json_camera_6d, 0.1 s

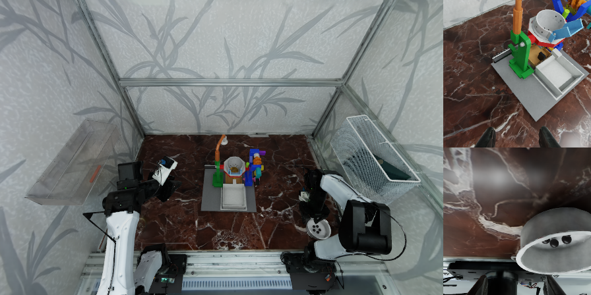R 389 325 798, 2 89 46, 100 -4 3, 49. L -179 131 702, 52 -7 85, 78 45 -44, 37. Camera 894, 0 -64 -77
{"right": {"position": [0.389, 0.325, 0.798], "rotation": [-0.045, -0.455, 0.889, 0.999, -0.040, 0.030], "gripper": 0.049}, "left": {"position": [-0.179, 0.131, 0.702], "rotation": [0.353, -0.891, -0.284, 0.778, 0.448, -0.440], "gripper": 0.037}}

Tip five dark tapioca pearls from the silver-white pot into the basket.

{"right": {"position": [0.390, 0.327, 0.803], "rotation": [-0.043, -0.463, 0.885, 0.999, -0.039, 0.028], "gripper": 0.050}, "left": {"position": [-0.180, 0.127, 0.695], "rotation": [0.371, -0.850, -0.374, 0.744, 0.513, -0.428], "gripper": 0.037}}
